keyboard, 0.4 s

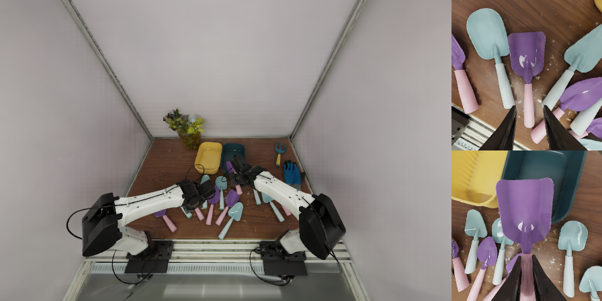R 44 682 365, -20 88 43, 97 11 21, 18. L -181 722 245, -19 96 23, 81 2 58, 42. Camera 800, -1 77 64, 100 2 0

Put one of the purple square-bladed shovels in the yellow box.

R> a79 f4 w76 i1 e6 j7 x18
